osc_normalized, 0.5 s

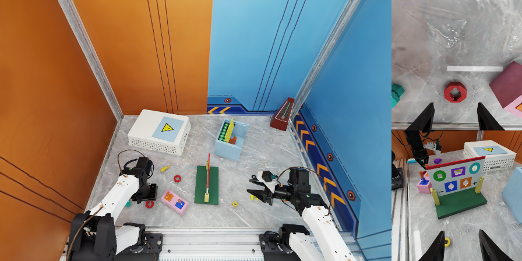R 184 -171 163, 36 85 -38, 92 -39 0, 45. L 172 286 56, 3 0 -100, 2 -100 0, 56. Camera -127 61 900, 64 0 -77, 0 -100 0

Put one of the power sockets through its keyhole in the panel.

[0.000, 0.000, 0.000, 0.000, 0.000, 0.000, 0.01, 0.043, -0.253, 0.454, 0.008, 0.007, -0.409, 0.46]
